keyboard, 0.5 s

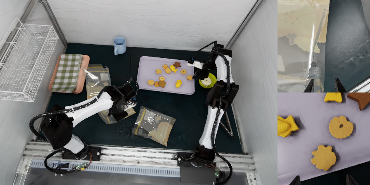R 380 893 604, -37 92 15, 40 1 92, 56. L -92 869 313, -1 100 0, 56 1 -83, 25. Camera 961, 2 88 47, 100 -2 0

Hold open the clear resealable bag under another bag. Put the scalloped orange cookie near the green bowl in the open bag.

R> a14 f40 w6 x1 L> a1 f35 s1 x1
